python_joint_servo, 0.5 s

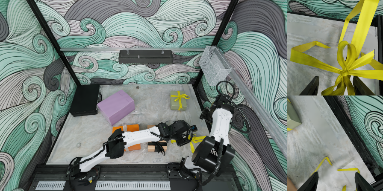R joints -31 82 73 -63 1 0, 258 -473 181, 28 -18 -94, -55 -84 0, 62. L joints -74 146 135 -35 2 4, 175 -332 106, 15 -68 -71, -98 -21 -1, 56. Camera -129 -65 882, 65 0 -76, -1 -100 0
right.servo_j([-0.544, 1.438, 1.280, -1.096, 0.015, 0.008])
right.gripper.move(0.062)
left.servo_j([-1.296, 2.554, 2.365, -0.606, 0.033, 0.065])
left.gripper.move(0.056)

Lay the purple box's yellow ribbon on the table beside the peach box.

right.servo_j([-0.544, 1.438, 1.280, -1.097, 0.015, 0.008])
right.gripper.move(0.063)
left.servo_j([-1.304, 2.645, 2.322, -0.493, 0.008, 0.028])
left.gripper.move(0.050)
